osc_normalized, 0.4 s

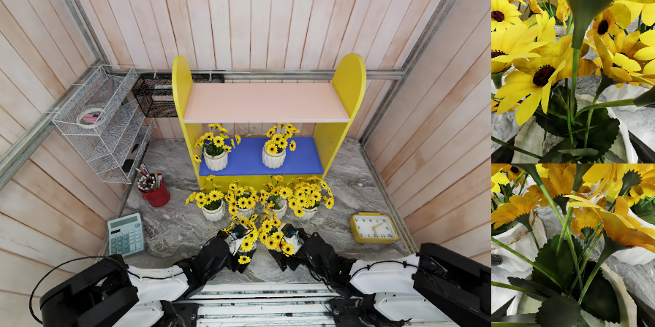R 206 -66 54, 61 60 -52, 70 -71 0, 94. L 206 63 60, 61 -61 -51, -71 -70 -1, 93. Camera -50 61 802, 63 -1 -77, -2 -100 0

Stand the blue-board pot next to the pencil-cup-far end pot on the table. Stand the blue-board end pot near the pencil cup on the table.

[-0.075, -0.079, 0.200, -0.022, 0.023, -0.005, -1.00, -0.075, 0.084, 0.210, 0.023, 0.012, 0.015, -1.00]
